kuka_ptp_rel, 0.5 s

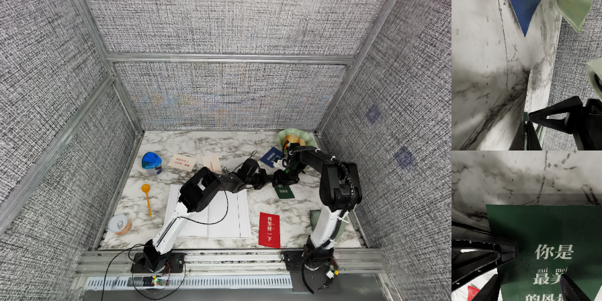R joints 3 111 76 -59 -18 -12, 332 -240 35, -7 31 -95, 22 -92 -31, 59. L joints -47 140 89 23 27 -77, 362 -205 32, 20 -89 -41, 9 -40 91, 2. Camera -141 52 868, 64 -2 -77, -2 -100 2

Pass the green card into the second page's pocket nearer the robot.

R: PTP_REL {A1 -1.63, A2 -2.13, A3 7.54, A4 -10.52, A5 0.11, A6 -1.80}
R: GRIP(77.4)
L: PTP_REL {A1 0.18, A2 -2.24, A3 -0.73, A4 -1.51, A5 0.16, A6 0.08}
L: GRIP(0.0)
